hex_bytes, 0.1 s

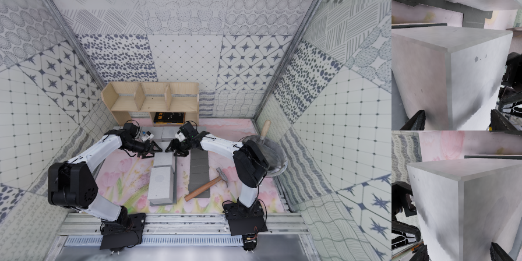R -140 648 362, -78 62 -6, 62 78 4, 58. L -220 648 359, 73 68 6, 68 -73 5, 62. Camera 804, 0 78 63, 100 0 0

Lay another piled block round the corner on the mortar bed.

8008008008008008005B48008008007FA7FF8094EF
